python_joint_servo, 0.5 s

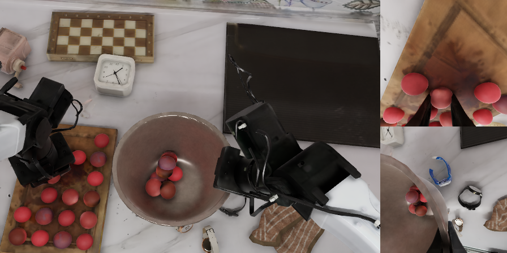R joints 33 72 59 -54 -3 47, 232 -137 160, 30 26 -92, -18 -93 -32, 8. L joints -22 102 62 -51 1 -52, 277 190 34, -2 0 -100, 50 -87 -1, 29. Camera -4 -7 863, 42 -9 -90, -4 -100 8
right.servo_j([0.576, 1.250, 1.024, -0.938, -0.049, 0.824])
right.gripper.move(0.008)
left.servo_j([-0.387, 1.783, 1.090, -0.890, 0.019, -0.911])
left.gripper.move(0.029)

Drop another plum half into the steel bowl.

right.gripper.move(0.000)
left.servo_j([-0.425, 1.687, 1.323, -1.250, 0.024, -0.934])
left.gripper.move(0.028)
